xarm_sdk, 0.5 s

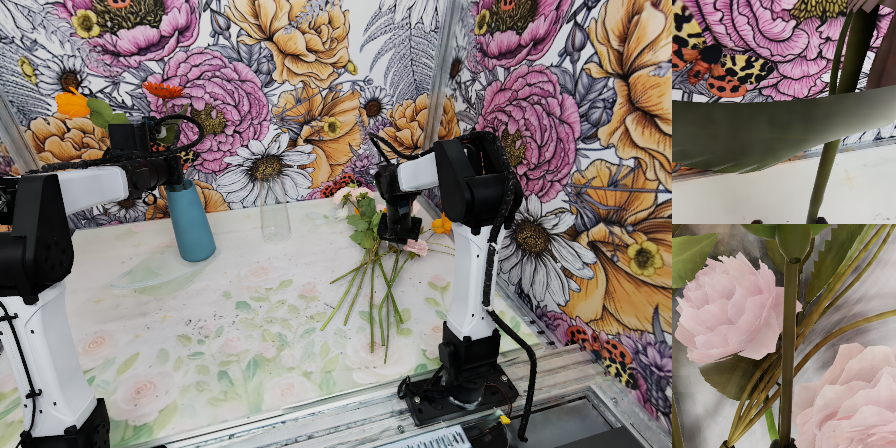R 382 -341 58, 24 -25 -94, -57 -82 7, 3. L 570 201 259, 92 -19 -35, -19 -98 3, 23. Camera -284 7 633, 80 -20 -57, -25 -97 0
right.set_servo_cartesian([382.5, -341.0, 57.6, 175.9, -19.9, -33.7])
right.set_gripper_position(25)
left.set_servo_cartesian([569.7, 201.3, 258.8, 175.5, -69.6, -6.7])
left.set_gripper_position(214)

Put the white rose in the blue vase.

right.set_servo_cartesian([385.1, -341.2, 67.3, 176.3, -21.5, -34.1])
right.set_gripper_position(0)
left.set_servo_cartesian([504.2, 207.8, 288.5, 175.0, -68.3, -7.7])
left.set_gripper_position(221)
